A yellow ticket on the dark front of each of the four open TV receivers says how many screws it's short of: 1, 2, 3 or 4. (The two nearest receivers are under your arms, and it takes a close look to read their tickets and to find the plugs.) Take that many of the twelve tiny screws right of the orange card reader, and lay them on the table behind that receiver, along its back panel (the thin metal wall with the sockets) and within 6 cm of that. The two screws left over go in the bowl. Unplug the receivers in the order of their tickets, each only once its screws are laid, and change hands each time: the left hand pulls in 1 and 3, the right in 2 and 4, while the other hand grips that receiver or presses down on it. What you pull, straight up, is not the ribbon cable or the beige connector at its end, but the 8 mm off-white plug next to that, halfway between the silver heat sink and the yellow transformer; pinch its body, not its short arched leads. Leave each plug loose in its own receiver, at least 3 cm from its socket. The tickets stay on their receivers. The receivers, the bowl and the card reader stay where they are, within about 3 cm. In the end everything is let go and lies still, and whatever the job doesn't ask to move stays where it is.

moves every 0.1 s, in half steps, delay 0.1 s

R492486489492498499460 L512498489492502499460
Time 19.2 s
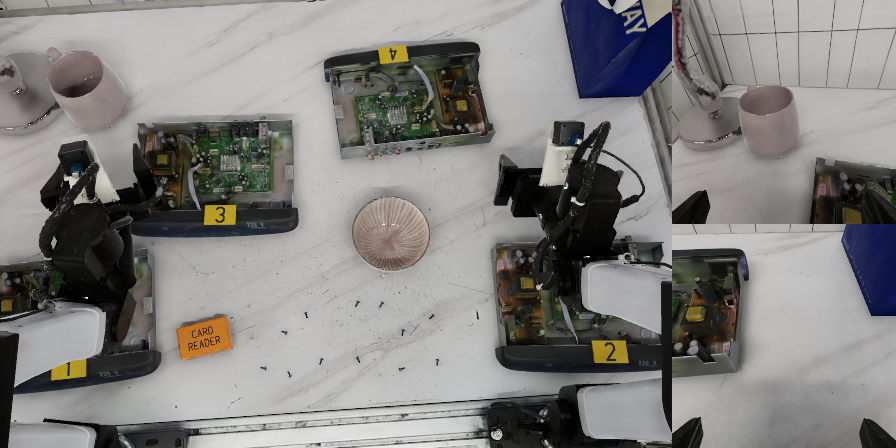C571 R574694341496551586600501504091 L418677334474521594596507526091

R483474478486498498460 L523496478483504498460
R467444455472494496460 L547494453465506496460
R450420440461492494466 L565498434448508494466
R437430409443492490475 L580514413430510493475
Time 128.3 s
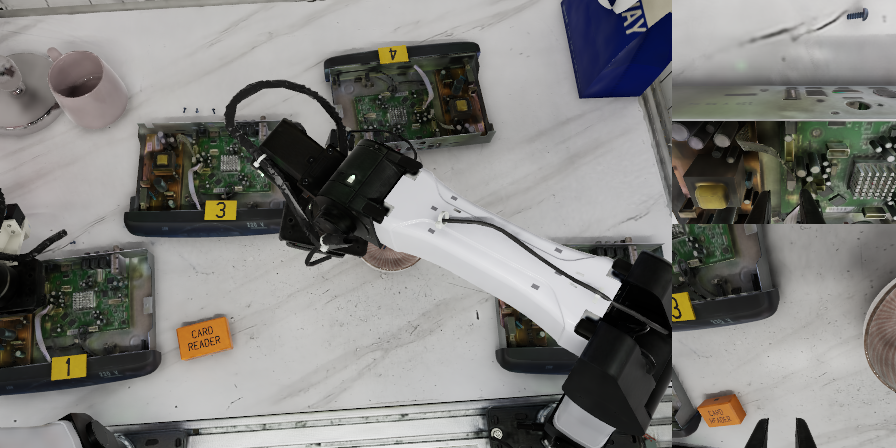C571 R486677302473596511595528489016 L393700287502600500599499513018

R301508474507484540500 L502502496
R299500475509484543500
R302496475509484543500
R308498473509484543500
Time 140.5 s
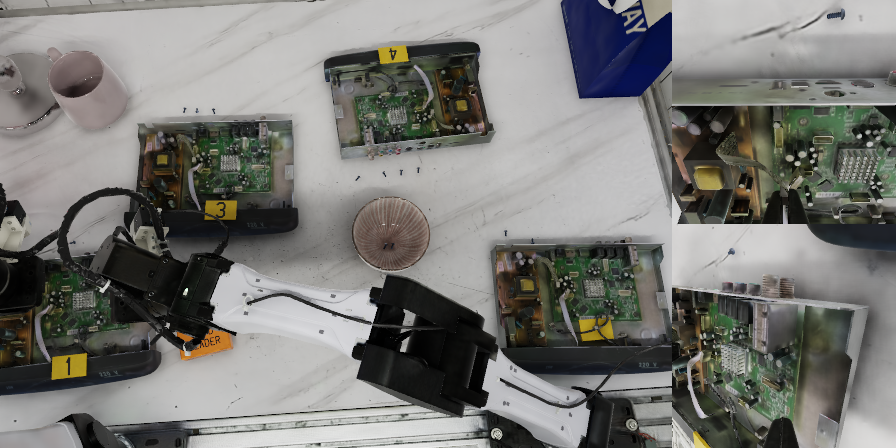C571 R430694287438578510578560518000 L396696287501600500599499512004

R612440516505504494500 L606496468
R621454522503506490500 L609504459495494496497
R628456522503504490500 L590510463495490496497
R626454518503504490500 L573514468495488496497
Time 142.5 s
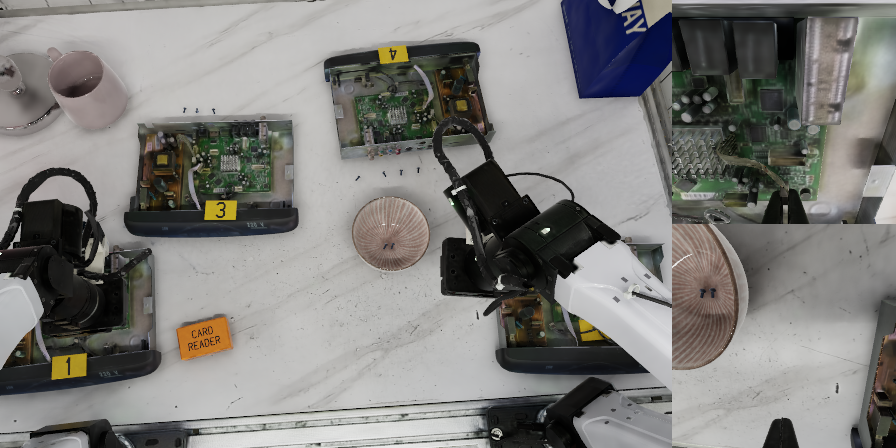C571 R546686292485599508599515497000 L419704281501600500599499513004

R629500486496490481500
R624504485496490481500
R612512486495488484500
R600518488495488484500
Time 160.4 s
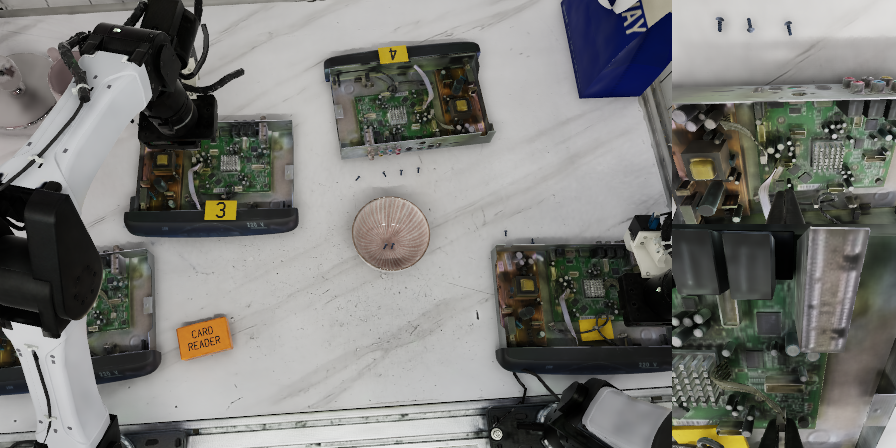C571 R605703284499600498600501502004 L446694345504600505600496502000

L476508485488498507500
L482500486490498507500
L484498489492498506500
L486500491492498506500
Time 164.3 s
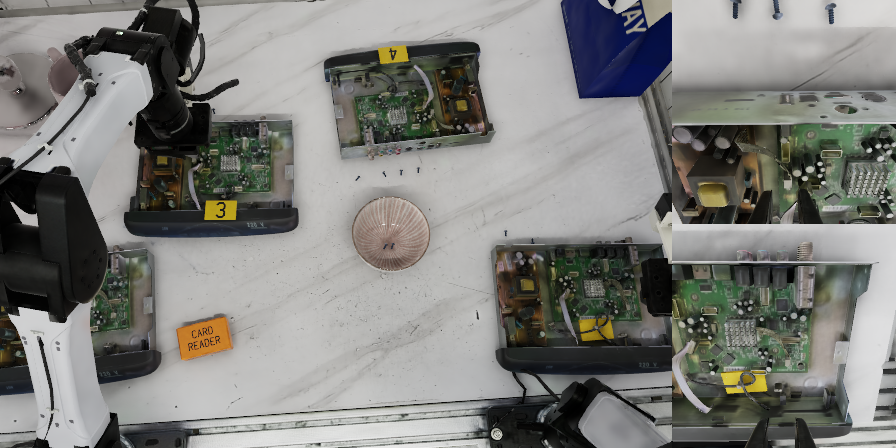C571 R599682288498600507600502503015 L443700344501600500600499502016

R377468542508504527500 L500508493
R379480545506508525500
R385482553510510523500
R385482560512512523500
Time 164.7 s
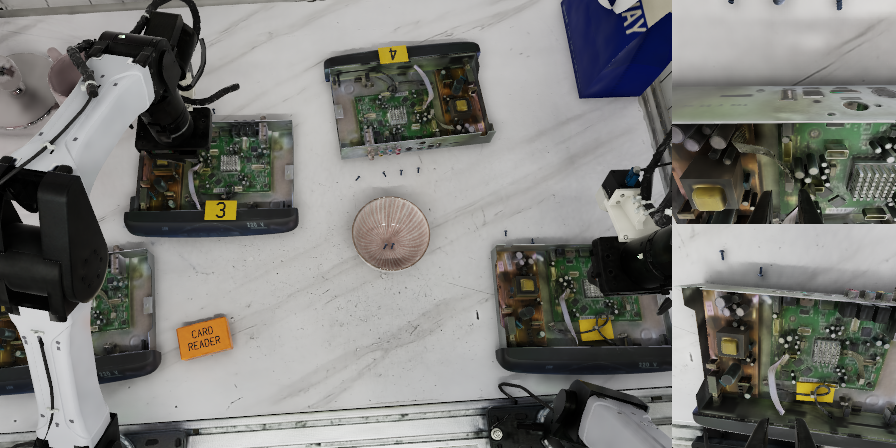C571 R580680292486599506599513508015 L442701343501600499600499502016

R381484568512512523500
R376484578514512525500
R369482582518512527500
R363480587519512528500
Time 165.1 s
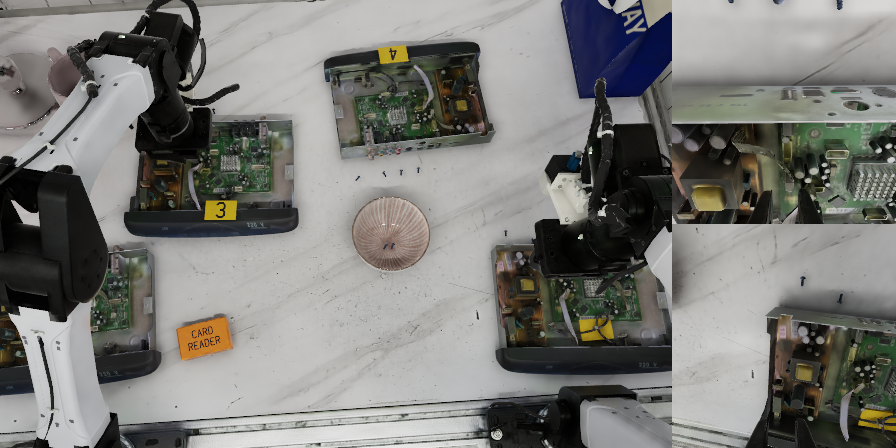C571 R562681299478597505597522508015 L442701343501600499600499502016

R355478590520512530500
R346476595518510531500
R340476597519508533500
R336474597521508534500
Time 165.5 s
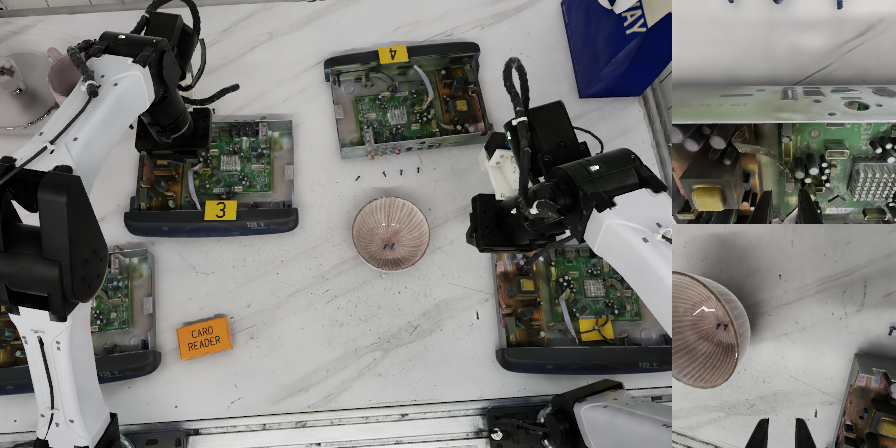C571 R541681308468595508595531508015 L442701343501600499600499502016

R333472597520508537500
R330470597520506537500
R327468596520506537500
R328466593520504537500
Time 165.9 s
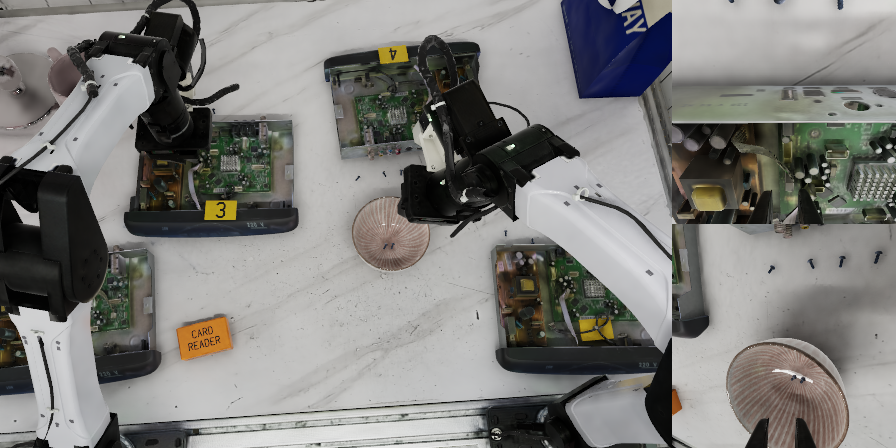C571 R518683318458590512591542508015 L442701343501600499600499503016

R328466591520502537500
R330466589519502538500
R330466587519502538500
R335476580517500537500
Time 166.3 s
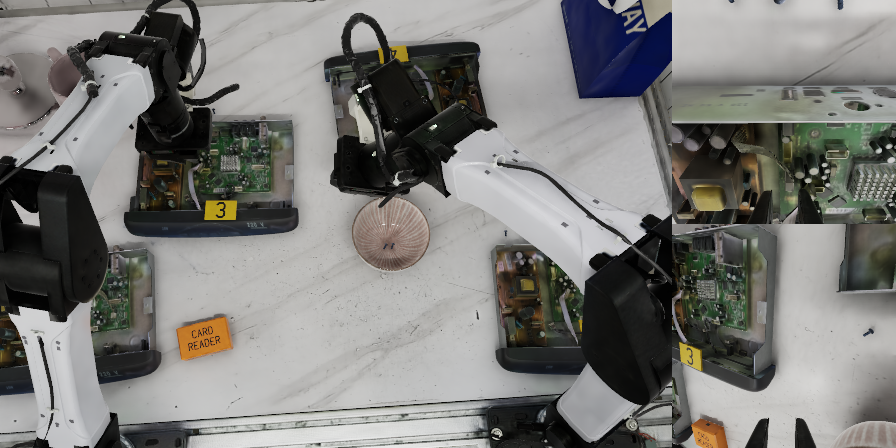C571 R492683331446583516584553509015 L442701343501600499600499503016

R339484575517500537500
R355500566512496536500
R367512559507494537500
R387518549503490535500
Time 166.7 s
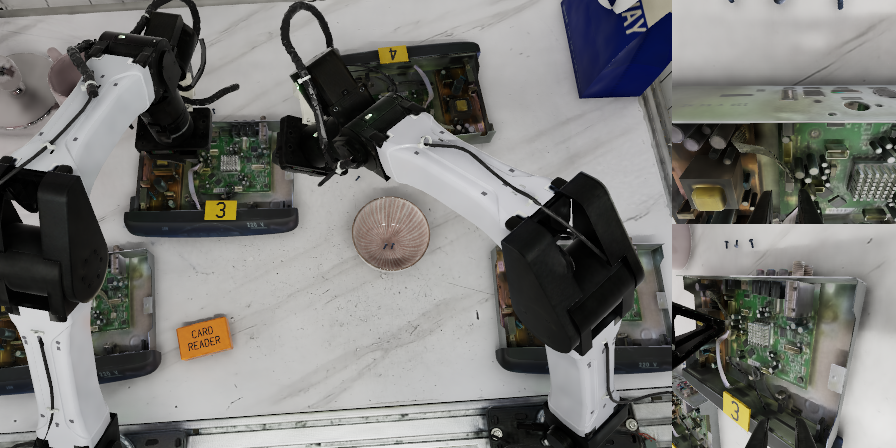C571 R475689338438577516578561510015 L442701343501600499600499503016

R401520541502490533500
R418508531503490530500
R431496524505490526500
R442482519507492522500
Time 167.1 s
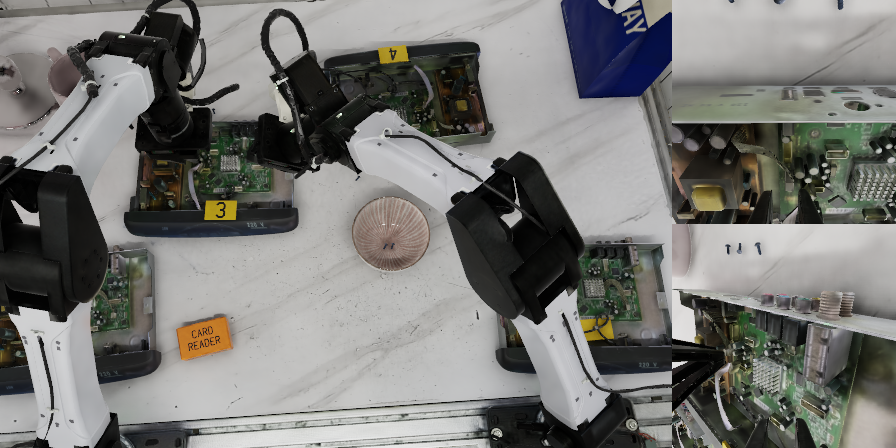C571 R467697342432572511573568509015 L442701343501600499600499503016

R450474517510494520500
R459472515510496517500
R464474512511496514500
R467476512511496514500
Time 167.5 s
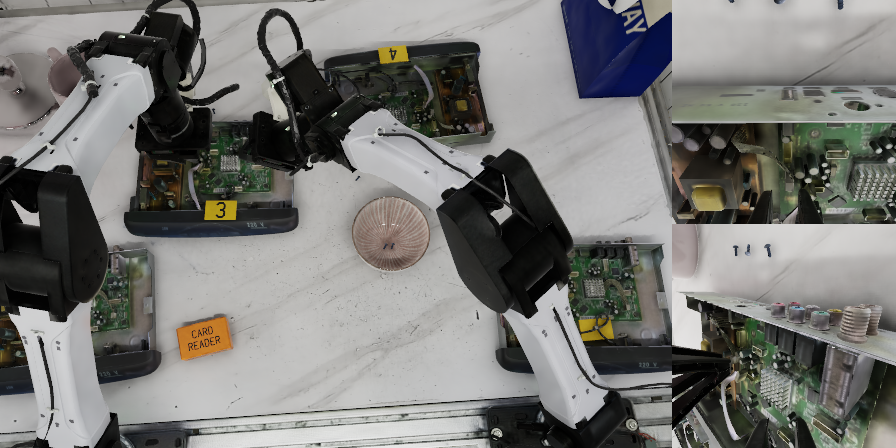C571 R465697343429570510571570509015 L442701343501600499600499503016

R467476512511496514500
R467476512510496513500
R472480509508496511500
R479484506506498508500
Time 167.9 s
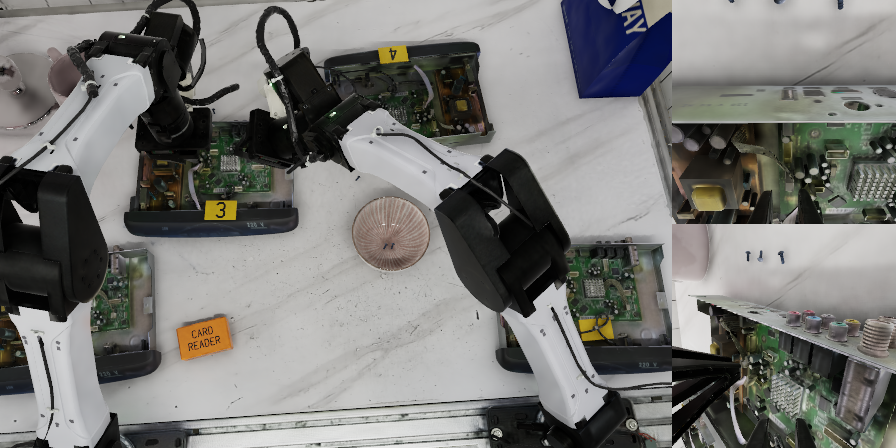C571 R462695344427567511568572512015 L442701343501600499600499503016

R491492502504498505500
R497498502
hold
hold
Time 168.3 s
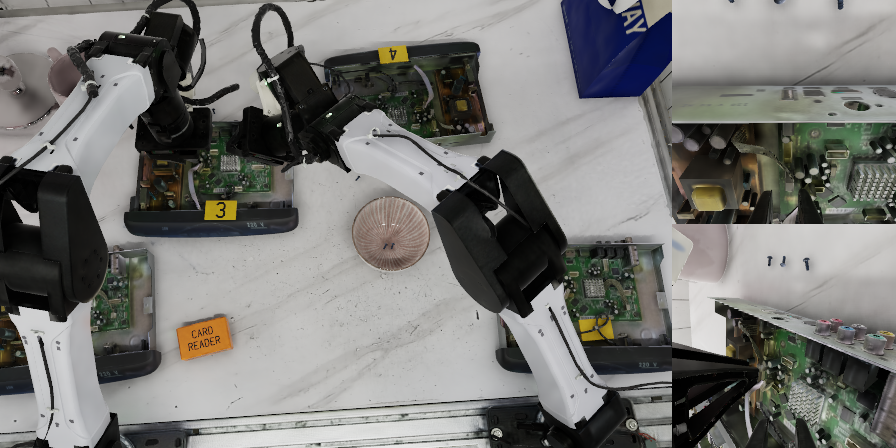C571 R460694344425565511566574514015 L442701343501600499600499503016

hold
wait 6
R495510496500500497485 L502502499
R486518495500500497485 L504506499
R484526495 L504510499
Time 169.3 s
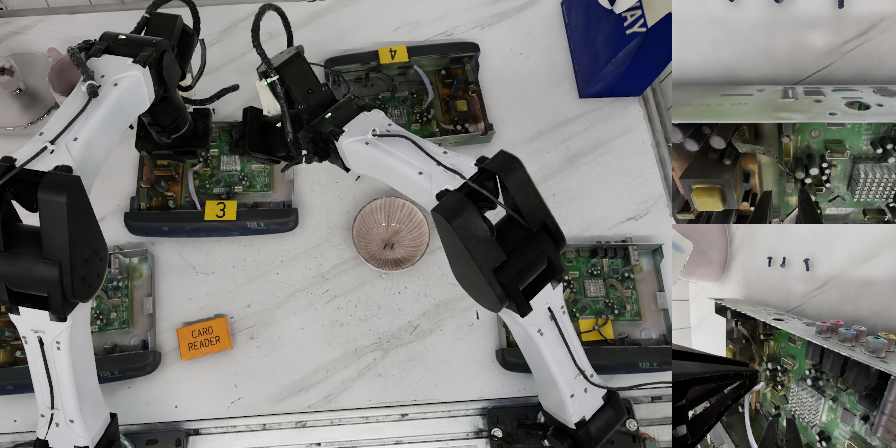C571 R460695344425565511566574514000 L442701343501600498600499503016

R480532493 L504510502
R484530495 L504512502
R488526501 L504512502
R498526504502504499500 L504510502
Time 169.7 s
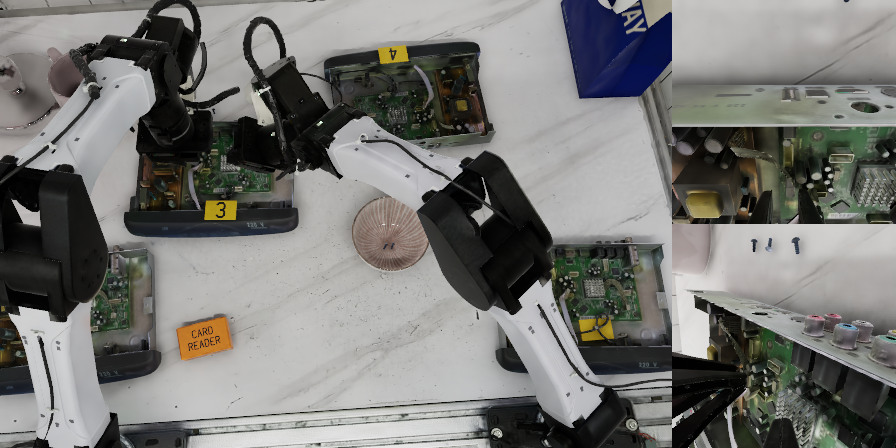C571 R458701342426566509567573514000 L442703343501600498600499503016

R505532504500506497500 L504506505
R513542498497506492500 L504504505
R518556491494506489500 L504504502
R523564488492506486500 L504504502
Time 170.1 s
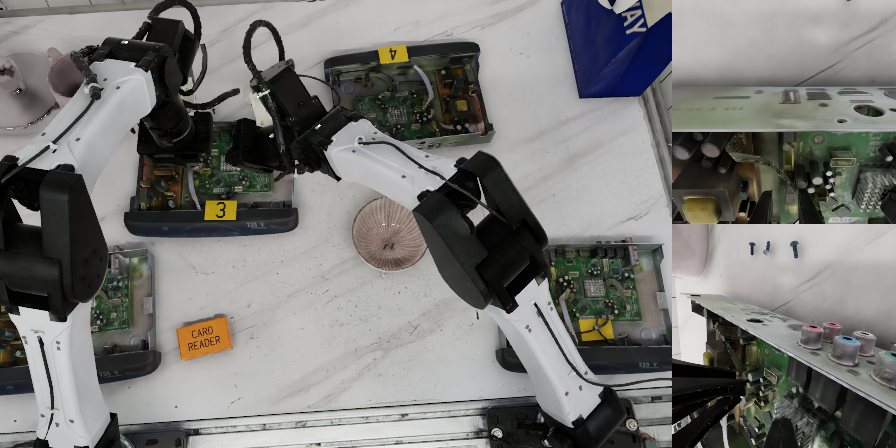C571 R457701343425565511566574514000 L442703343501600499600499503016

R525564486491506484500 L504504502
R527572482490506483500 L504504502
R531578482488506481500 L503504500
R533582481487506480500 L503504500
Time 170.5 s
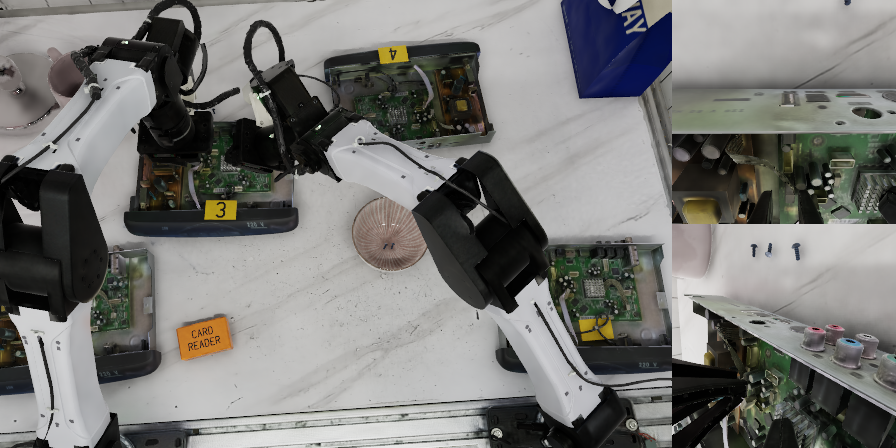C571 R457701344424565511566574515000 L443703343501600499600499503016

R536588478485506476500
R538594477484508475500
R539598476484508475500
R541602475482508473500
R541600475482508473500
R541600475482508473500
R541600475482508473500
R541600475482508473500
R541600475482508473500
R541600475482508473500
R541600475482508473500
R541600475482508473500
R541600475482508473500 L500500500500500500484
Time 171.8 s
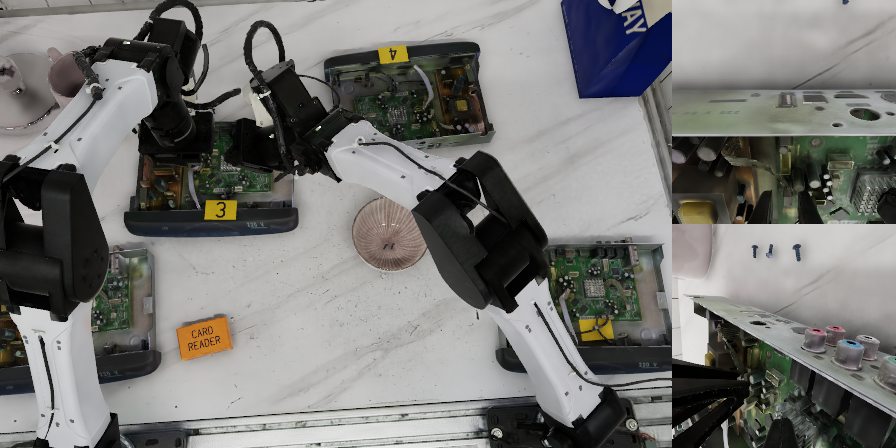C571 R457701344424564511565574515000 L443703343501600499600499503016

R541600475482508473500 L500500500500500500484
R541600475482508473500 L496500501500498500495
R541600475482508473500
R541600475482508473500
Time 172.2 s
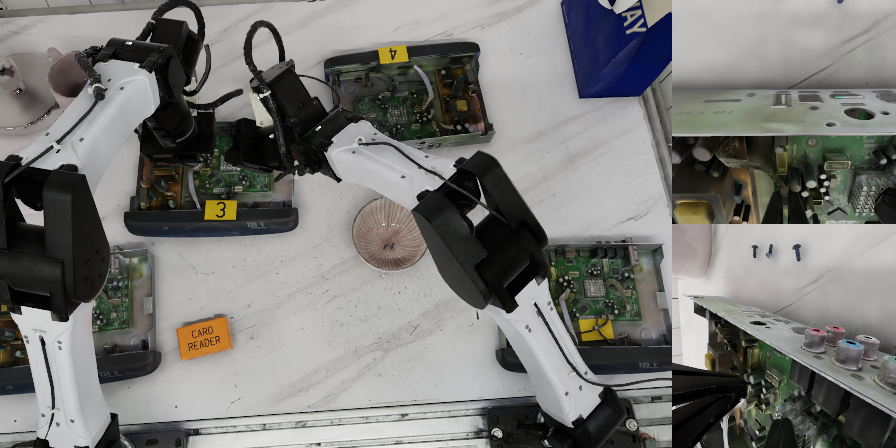C571 R457701344424564511565574515000 L443703343501600499600500503004

R541600475482508473500
R541600475482508473500
R541600475482508473500
R541600475482508473500
R541600475482508473500
R541600475484506475500
R541600475484506475500
R541600475482506473500
R541600475482506473500
R555628467479508466500 L500496500
R568656457473510458500 L500492500
R581682447470510450500 L500482500
R595708439465512443500 L502472499
R595708439465512443500 L502458499
R593704441465512443500 L502446499
R593704441465512443500 L500444500
R593704441465512443500 L500448500
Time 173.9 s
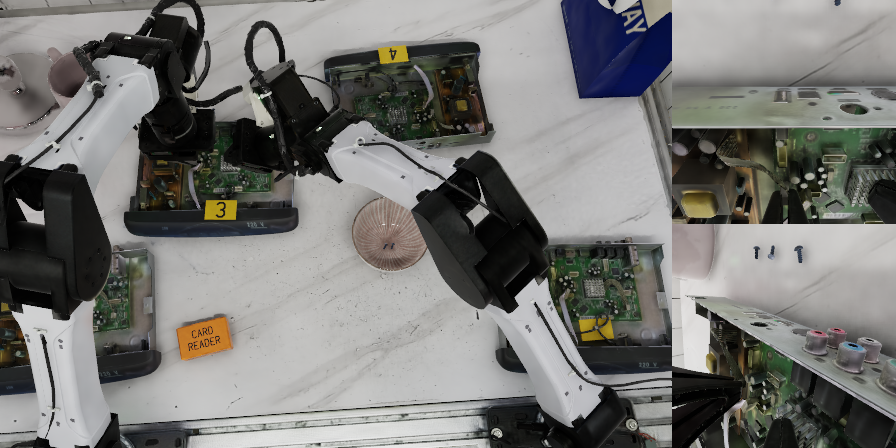C571 R457701344424564511565575515000 L443700344501600499600499503004

R593704441465512443500 L500462493
R595704439465512443500 L500470490
R595704439465512443500 L498472491
R595704439465512443500 L499472496
